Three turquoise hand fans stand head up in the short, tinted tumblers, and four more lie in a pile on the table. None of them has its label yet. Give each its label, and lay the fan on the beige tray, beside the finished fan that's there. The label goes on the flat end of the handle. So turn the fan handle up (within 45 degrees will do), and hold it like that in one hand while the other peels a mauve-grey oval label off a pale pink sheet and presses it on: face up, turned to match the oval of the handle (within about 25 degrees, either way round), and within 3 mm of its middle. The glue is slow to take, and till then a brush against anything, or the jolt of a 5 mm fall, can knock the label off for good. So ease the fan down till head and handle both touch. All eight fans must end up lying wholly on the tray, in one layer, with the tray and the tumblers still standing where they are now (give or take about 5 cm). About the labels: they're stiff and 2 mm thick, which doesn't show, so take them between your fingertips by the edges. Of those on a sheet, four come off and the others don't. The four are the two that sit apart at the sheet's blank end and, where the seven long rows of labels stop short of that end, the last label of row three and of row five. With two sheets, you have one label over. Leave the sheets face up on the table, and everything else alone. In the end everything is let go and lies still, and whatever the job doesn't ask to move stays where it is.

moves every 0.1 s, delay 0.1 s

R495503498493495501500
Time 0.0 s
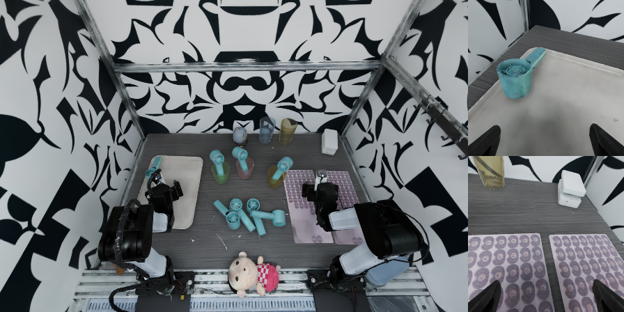C551 R596705375524541588596479483090 L423706376473540587595495532091

R490505496487489502500
R487504496484487503500
R487501498485486503500
R485495500483484504500
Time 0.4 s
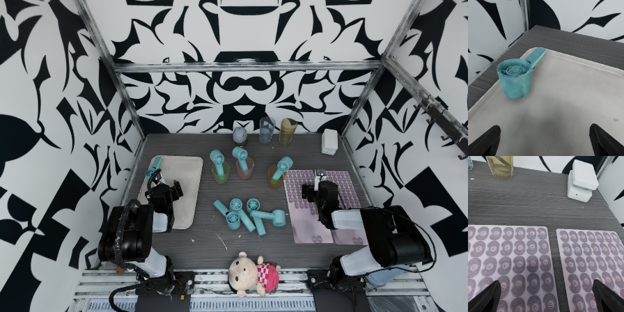C551 R593706375517550585598480493090 L423706376473540587595495532091

R485488501483482505500
R485477504483480506488
R483475503483479506488
R482480498481478506493
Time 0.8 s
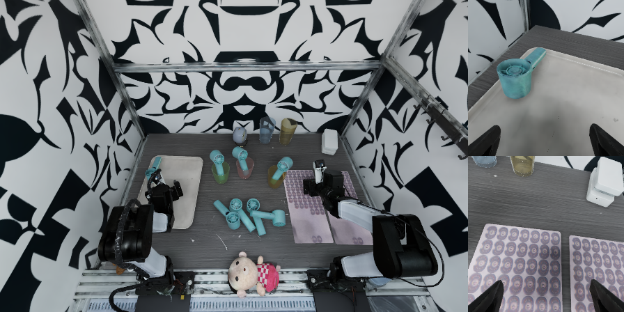C551 R590700378501561579598485510082 L423706376473540587595495532091

R480483494480477506500
R480485493479477507500
R480487493479477507500
R479489492478477507500
